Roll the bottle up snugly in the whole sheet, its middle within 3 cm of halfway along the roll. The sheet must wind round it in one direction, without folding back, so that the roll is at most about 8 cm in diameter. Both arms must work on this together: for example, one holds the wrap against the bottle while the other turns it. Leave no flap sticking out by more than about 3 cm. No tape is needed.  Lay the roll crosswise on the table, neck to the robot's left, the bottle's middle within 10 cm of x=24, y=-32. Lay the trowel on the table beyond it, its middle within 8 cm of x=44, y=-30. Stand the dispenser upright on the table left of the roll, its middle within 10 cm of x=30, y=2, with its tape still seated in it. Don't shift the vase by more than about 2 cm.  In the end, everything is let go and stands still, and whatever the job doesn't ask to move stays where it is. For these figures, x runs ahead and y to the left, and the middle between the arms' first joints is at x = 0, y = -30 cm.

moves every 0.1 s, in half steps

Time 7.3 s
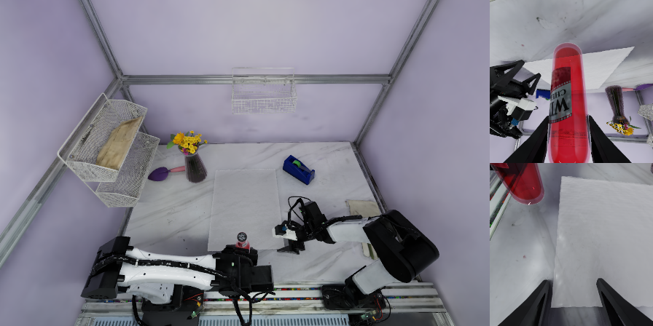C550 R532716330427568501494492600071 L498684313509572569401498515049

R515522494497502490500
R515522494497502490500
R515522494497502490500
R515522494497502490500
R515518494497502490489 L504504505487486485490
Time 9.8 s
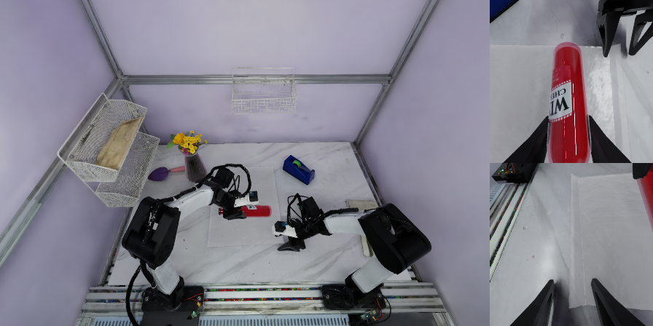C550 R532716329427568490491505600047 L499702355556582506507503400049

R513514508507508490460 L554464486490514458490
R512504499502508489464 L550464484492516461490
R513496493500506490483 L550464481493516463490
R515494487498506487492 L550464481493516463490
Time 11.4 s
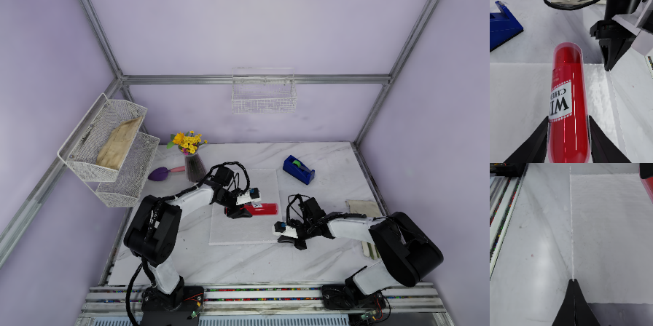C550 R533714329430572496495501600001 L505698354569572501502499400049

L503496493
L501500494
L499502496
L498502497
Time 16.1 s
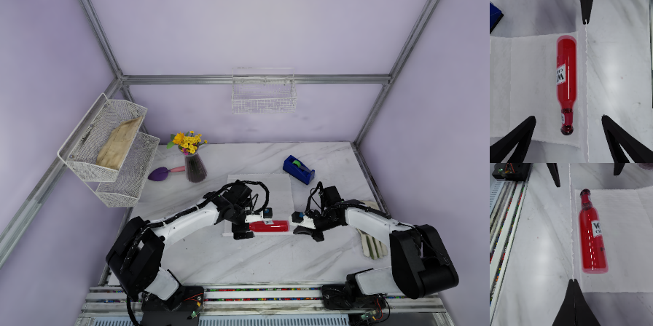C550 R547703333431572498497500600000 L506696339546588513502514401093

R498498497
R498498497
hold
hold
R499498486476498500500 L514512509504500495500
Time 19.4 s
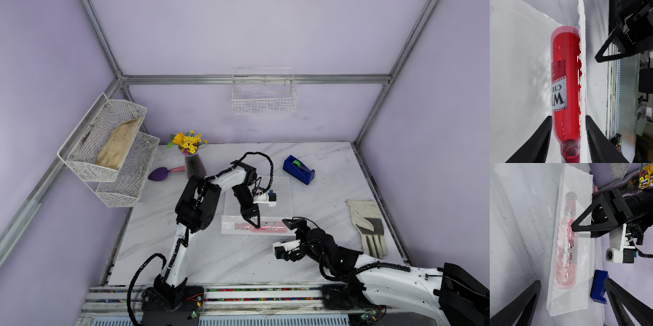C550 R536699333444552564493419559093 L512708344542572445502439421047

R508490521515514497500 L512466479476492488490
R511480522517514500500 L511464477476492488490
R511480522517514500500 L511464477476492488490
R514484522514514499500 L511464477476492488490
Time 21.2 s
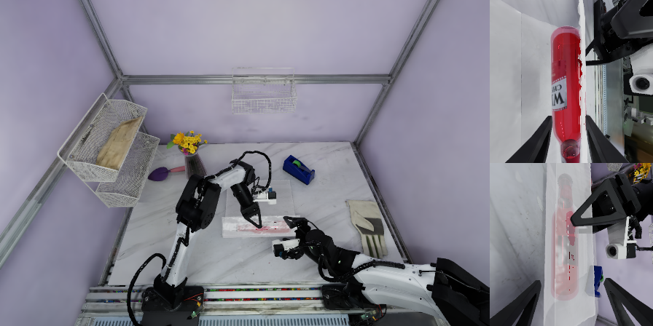C550 R537699336448547571496415553093 L514703341548564440501431428047

R477500516506496508500 L498484514518500502490
R469496535508494511500 L497484512517500503490
R461490548511494515500 L497482510516500501490
R465496555507494510500 L496482508514500502490
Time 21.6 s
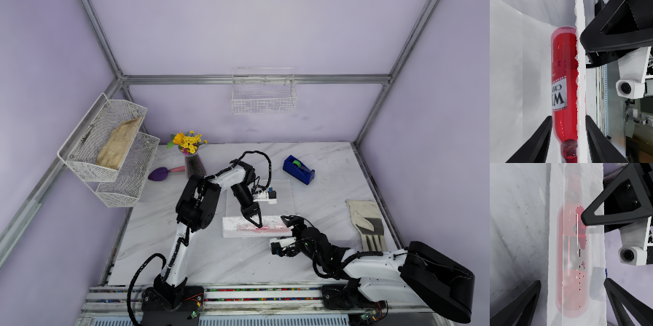C550 R536705340449549571494416554093 L514704342548564440501431427046

R465494555504494505500 L496482508514502502490
R470478547507496510490 L496482508514502502490
R476474535509500513490 L496482508514502502490
R482488513506498508475 L494482509514500502490
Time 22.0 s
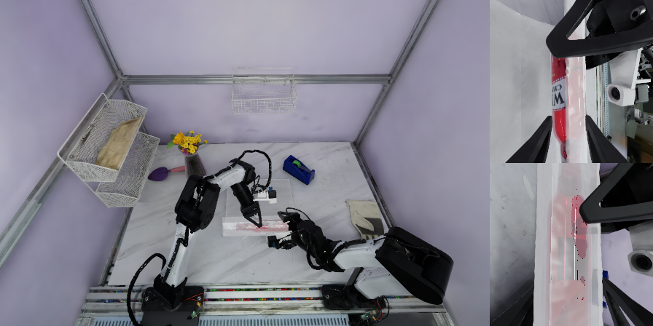C550 R534705346449549571495416554080 L514702342548566442502433425046

R487500502502498506481 L495488506511500502490
R490500500501498504460 L497498502
R494502502500498503460
R496500501500498503460 L499506496497500500460
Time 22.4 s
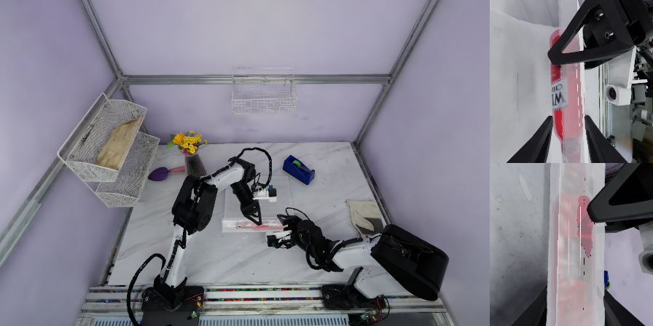C550 R533706346449548572496416554055 L513701343548569446502437422045

R494498499501498502460 L499504496496500501460
R493496500501496502460 L499504496496500501460
R493496500501498502460 L499502496
R493496500 L499500496496500501540
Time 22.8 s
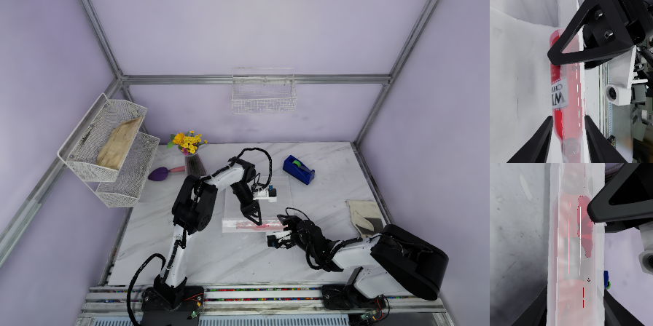C550 R533706346449548571496416554053 L514701343548569445502437422048

R493496500 L498498497494500502540
R494494502502498503460 L487486507500502503540
R487472507507498513460 L475484523510506507512
R491490494486500508460 L463480551536504509507
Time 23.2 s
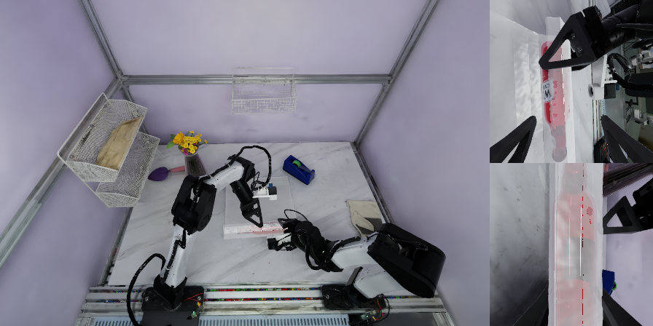C550 R535710344451554568491419558051 L514696342550565444500435424092

R501516477458500500460 L452478570557504511500
R507522458426500499490 L444482580588500513500
R511524443400500495490 L444490583611496514500
R509510437383502498490 L444500570629490515500
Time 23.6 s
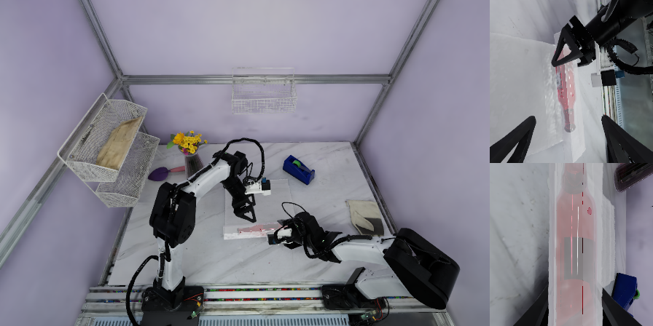C550 R535711342452572550491439578051 L506686345553579469499464407093

R503496426371502502490 L454496573642482516500
R498480430365502504490 L467496563647476515500
R495468432363502505490 L485488561649472511500
R496464434363500505490 L505482561645464506500
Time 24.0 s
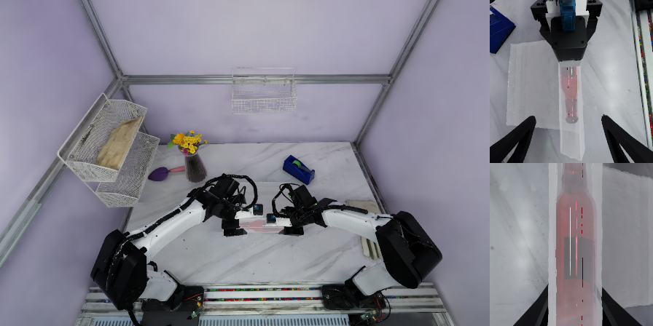C550 R534708343454588508495488599051 L500688338550584519498523403093

R497456428364500507490 L518468566643458500500
R499456427369500506490 L531466564629460494500
R499450427373500508490 L533468555615464488500
R499446427385500509490 L529466553597468484500
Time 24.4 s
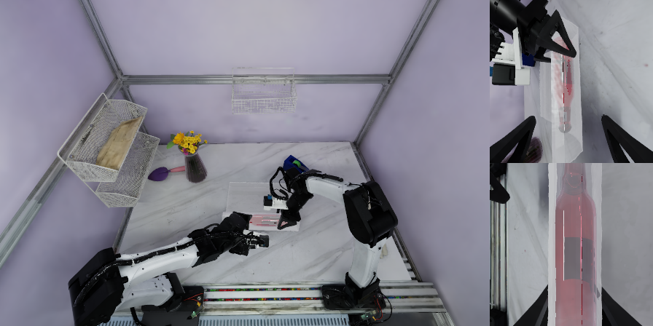C550 R533708346455583468499535594051 L504694333550566556494567426093

R498440430394502510490 L525460548582472480500
R496448444418502510490 L511482539555476487500
R491458460438504510490 L499508523532482497500
R492454459453506510490 L492502523522480496500
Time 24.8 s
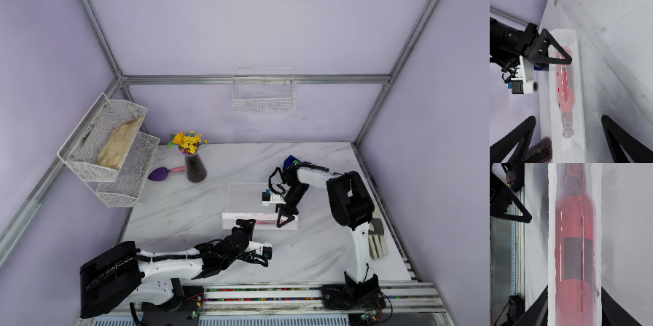C550 R533710347456575451498554584051 L507699332550556566492579439093

R496450454457506509490 L491492529519480496500
R499444447460506509490 L493478535519478492500
R497444445460508509490 L494476536520478490500
R499446447460508509490 L493478535519478492500
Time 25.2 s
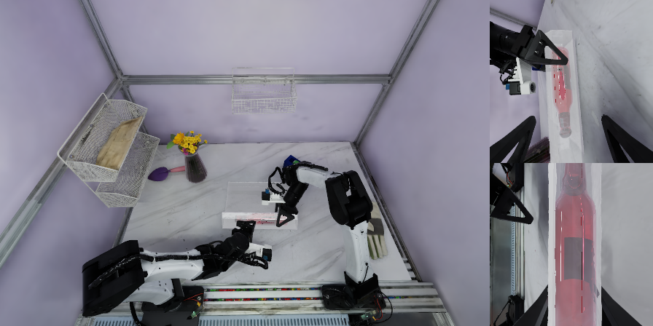C550 R532710348455574450497555584051 L507700332550556566492579440093

R499446447460508509490 L493478535519478492500
R499448447460506506490 L492478530517480493500
R498452450464506504490 L494474526516482491500
R499460454467504502490 L495474521513486491500
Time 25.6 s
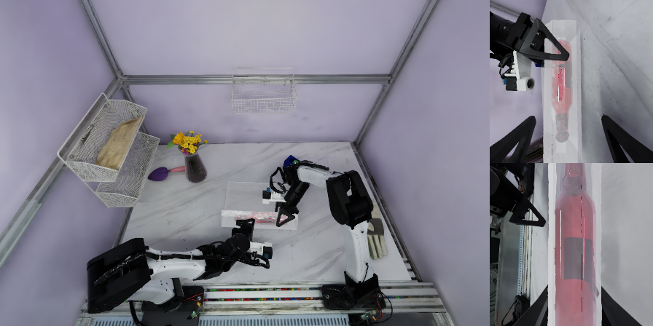C550 R532707346451569447496559581051 L506699334547552571495582443093

R503468456470504499490 L497480517509490491500
R506476464475502496490 L497486510505492494500
R508482470478502494490 L497494507
R510488476484500495490
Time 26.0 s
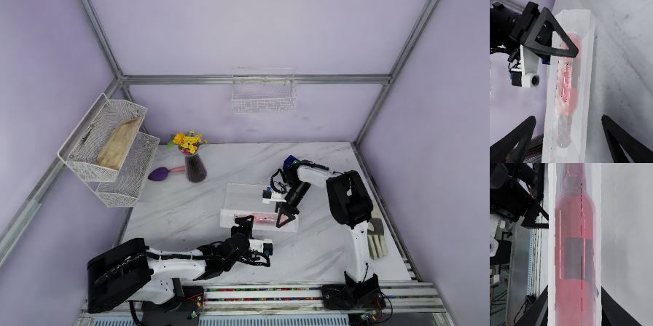C550 R531704343449564442496565576051 L506696336546548575501584446093

R509494481488500494490
R508496487492500496490 L499504498
R506500491 L499504498
R504502495
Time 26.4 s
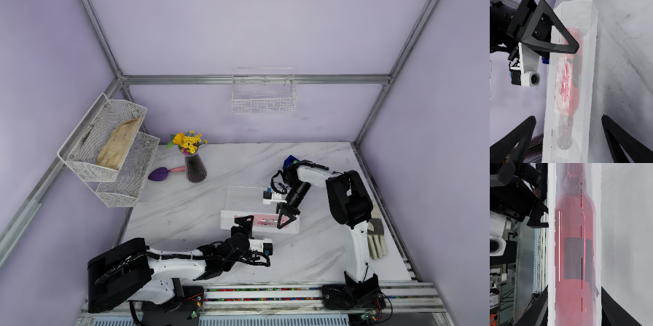C550 R532703342450563440497568573051 L506696336545548575501584446093

R503502498
R503502498
R503504498
R502504499
R502504499
R502504499
R502504499
R502504499
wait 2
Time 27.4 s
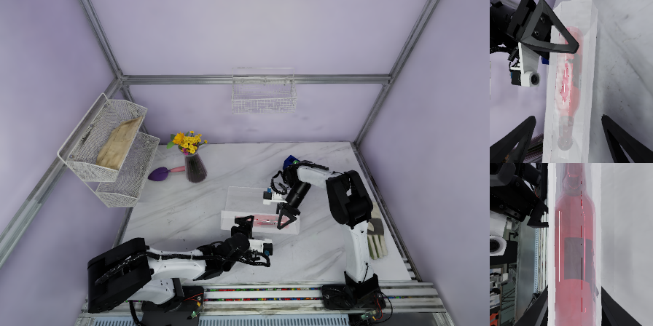C550 R532703341450562440498569573051 L506697336546548575501584446093

hold
hold
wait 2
L513498515502504496500
L525494528505506494500
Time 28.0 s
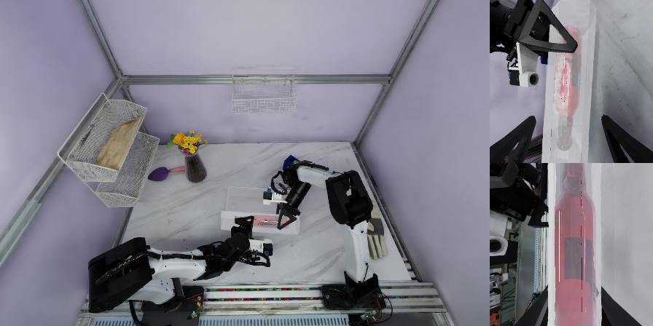C550 R532703341451562439498569573051 L506698336546549574499584445093

L533502545505506494500
L538498556507506490500
L540490562507504493500
R499496496 L536488563504506495500
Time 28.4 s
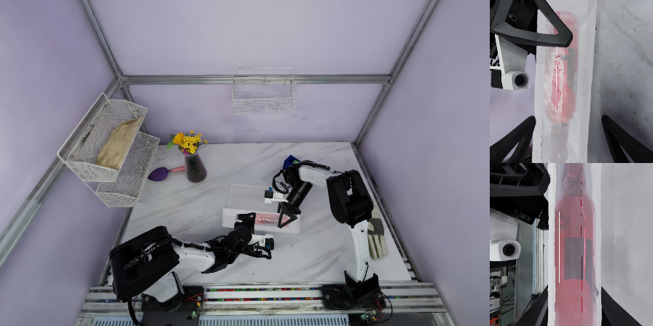C550 R533705343449563441501568573051 L509703343545550574498583444093

R496492488 L526484550505502494489
R495490486500492500490 L516486535507498493489
R494488482498492501490 L510496520505496496476
R499490491 L509500509503500498481
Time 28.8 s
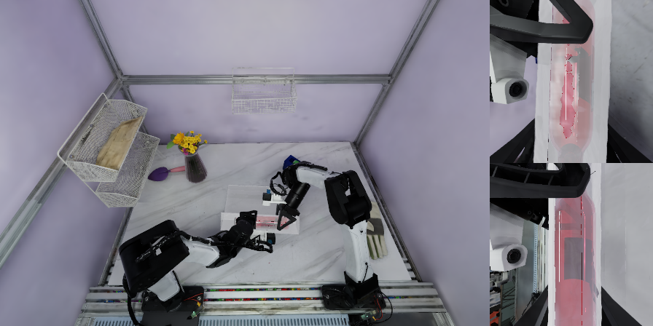C550 R532704341452563439498569573051 L510704347545550574499583445072

R505492506 L510494507503500498460
R504492509 L509496506503500498460
R501496512505502504490 L506498505500500497460
R498500514508500504490 L505500504499498498460
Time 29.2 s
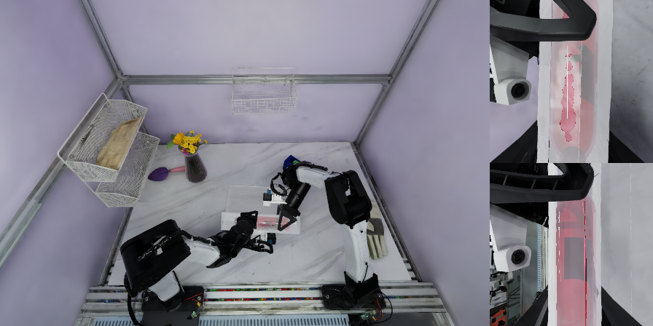C550 R532703340452561437499571570051 L510703348546549575498584446064

R498500514508500504490 L505500504499498498460
R498500514508500504490 L505498504499498498460
R498502514510500503490 L504498505498498497460
R498502514510500503490 L502498503498498497460
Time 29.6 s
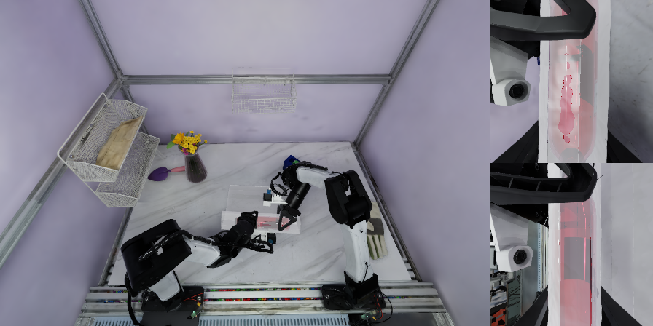C550 R533703340452561437499571570051 L510703348545549575498584446062

R498498514507500503540
R498496514507500503540
R506484523510500500535 L504496502499498496460
R522480521509498491505 L511472509507500490460
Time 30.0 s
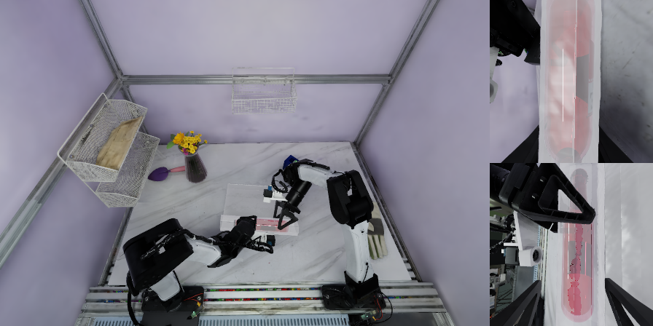C550 R531700343447561441494566575092 L509708346543556571494580441051

R541472530524496485500 L505492494484500495460
R557474538539498482500 L500512476456500497460
R566482544569502480500 L491516447414498498490
R567490552594506479500 L483518418381500502490
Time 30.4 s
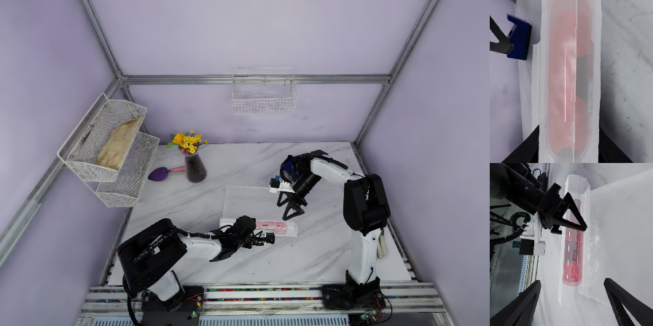C550 R536690349443572460492543590093 L508711343541572556497563422051

R564498540612510478500 L490500408366502498490
R557500545628516479500 L501482403363502491490
R546506533629524481500 L513476412368502484490
R535504529630532485500 L519480417372504484490
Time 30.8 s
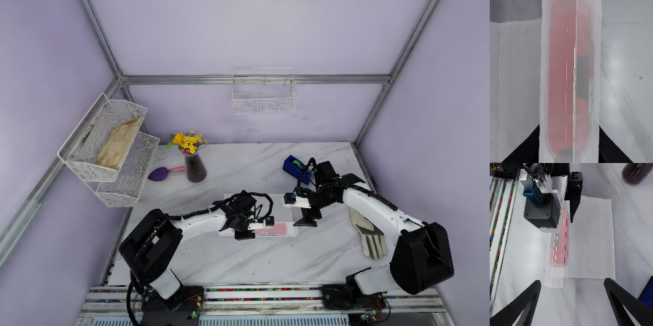C550 R544685344442581510492482598093 L508709338541591508504507400051

R521532495574524486500 L519494434395506485490
R515554467521520488500 L520500446417508484490
R511556485497522490500 L521502465456508483490
R510558490497524490500 L524506485485508483490
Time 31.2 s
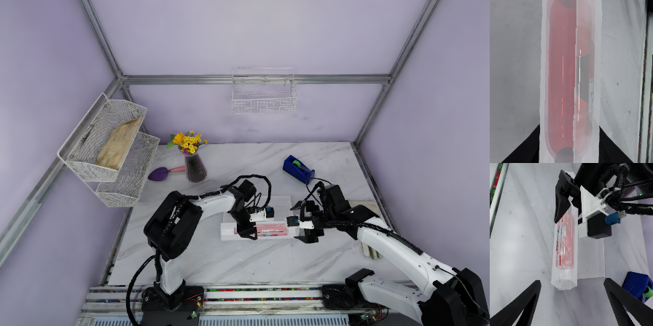C550 R544688335441577525490463592093 L509713337543588481507475403051

R510550493503524490494 L515500477493508487490
R506542495507524493494 L509500469490510490490
R502544503508526494494 L506500464489510491518
R500548510509526496500 L505498466489510491518
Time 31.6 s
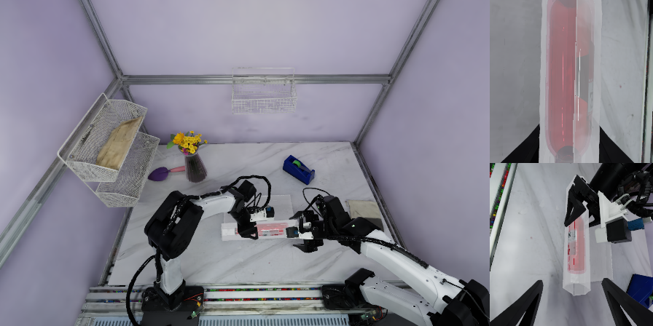C550 R543691329440576526490460591086 L511713338546587482508476403060

R493550525510526497500 L498492452485512493530
R490548537512524499500 L479490436478512501515
R488544545512522499500 L468472459490512503514
R490544547510522497500 L462454485498512501507
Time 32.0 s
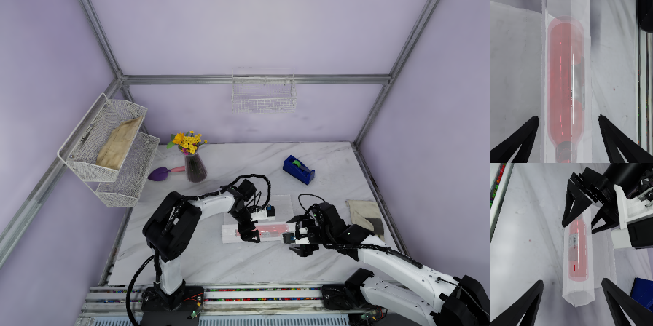C550 R540696329438573529490456589086 L511710337549585481506475403086

R500546537504522495500 L470440489523510491500
R507550527499522491500 L479432488543506481500
R512542523497524490500 L482456476537508486500
R514538522497524490500 L488484479521508495500
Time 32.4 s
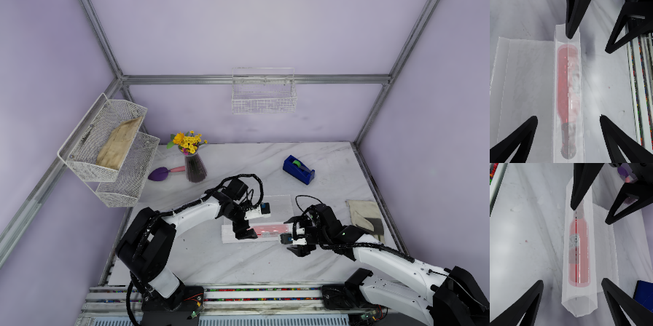C550 R539699329438573529489456589086 L509698338558581498505494400088

R514532522499524491500 L493514487505508504500
R515532524499524491500 L486532478495508511500
R516532523499524491500 L485534472493508510500
R516532523499522491500 L483534470491508511500
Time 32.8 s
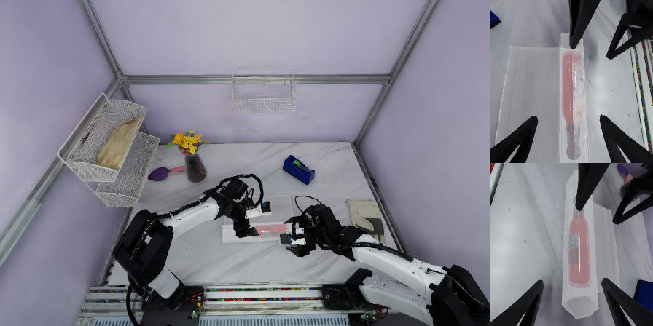C550 R539701330439574529491457590086 L510698339559581501505498400088

R515526521499520491500 L485532472491508511500
R512514521503518493500 L488522479494506509500
R507504517504514495500 L489512485496504505500
R508502511503510498500 L493504490
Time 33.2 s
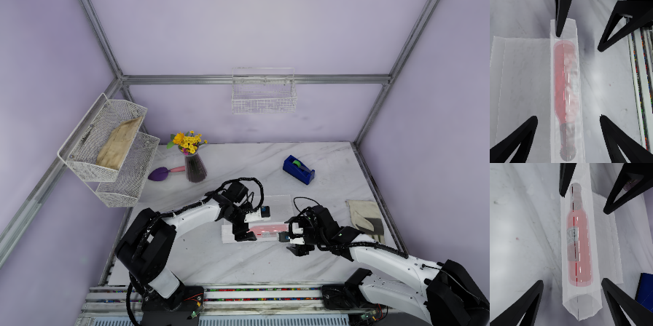C550 R540703332443575533496457590086 L508701336556583497502495400088

R506502505 L498500497
R504502502
L501496502
L501496502
